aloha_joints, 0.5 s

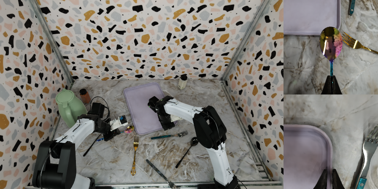R joints 36 128 96 -65 14 111, 342 -100 18, 6 -25 -97, -96 -28 1, 8. L joints -6 86 50 -38 31 60, 280 184 75, 17 -54 -83, -95 -32 2, 4. Camera -111 68 875, 64 -2 -77, -2 -100 0
[-0.113, 1.501, 0.864, -0.664, 0.541, 1.043, 0.04, 0.636, 2.229, 1.684, -1.135, 0.240, 1.940, 0.08]

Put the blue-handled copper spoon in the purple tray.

[-0.113, 1.501, 0.866, -0.664, 0.541, 1.043, 0.00, 0.434, 2.230, 1.758, -1.037, 0.235, 1.162, 0.00]
